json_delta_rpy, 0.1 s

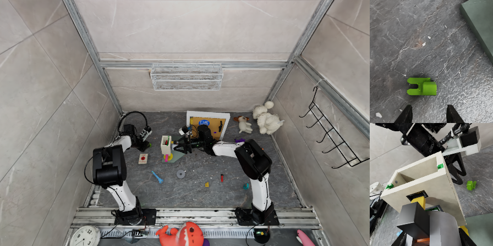R 336 109 149, -5 98 -21, 92 -4 -39, 52. L 404 315 53, 43 -29 -86, -56 -83 0, 36. Camera -120 63 901, 64 0 -77, 0 -100 0

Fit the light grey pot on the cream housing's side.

{"right": {"grip": 0.11}, "left": {"grip": 0.40}}
